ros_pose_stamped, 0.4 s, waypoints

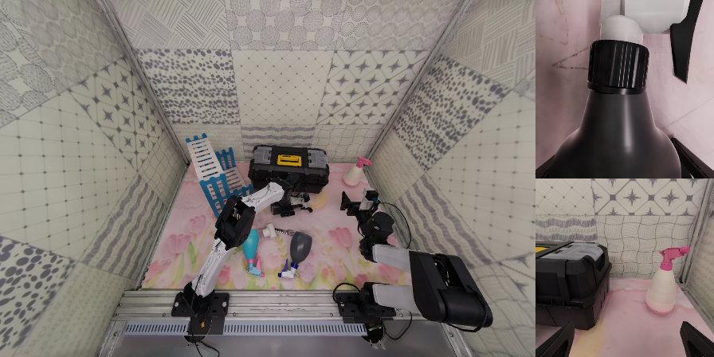R 376 -325 179, 100 0 -2, 0 -100 0, 94. L 402 -40 21, 18 -19 -96, -98 -14 -16, 82. Camera -46 61 801, 64 0 -77, 0 -100 0
right_pose: {position: {x: 0.3764, y: -0.3250, z: 0.1787}, orientation: {x: 0.714, y: 0.000, z: 0.700, w: 0.000}}
right_gripper: {position: 0.0937}
left_pose: {position: {x: 0.4021, y: -0.0403, z: 0.0208}, orientation: {x: 0.744, y: -0.655, z: 0.132, w: 0.012}}
left_gripper: {position: 0.0820}

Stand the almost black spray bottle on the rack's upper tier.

right_pose: {position: {x: 0.3762, y: -0.3249, z: 0.1786}, orientation: {x: 0.714, y: 0.000, z: 0.700, w: 0.000}}
right_gripper: {position: 0.0938}
left_pose: {position: {x: 0.4046, y: -0.0366, z: 0.0264}, orientation: {x: 0.744, y: -0.654, z: 0.137, w: 0.011}}
left_gripper: {position: 0.0537}
